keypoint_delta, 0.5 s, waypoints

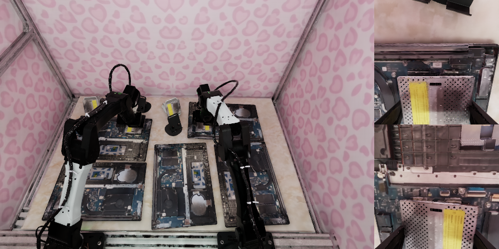R 98 858 669, -3 98 19, 100 4 -5, 78. L -250 846 645, 1 98 20, 100 0 -4, 79. Camera 882, 1 79 62, 100 -2 0

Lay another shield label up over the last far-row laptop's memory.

R502497500504498499482502501 L500512500488501498510501497
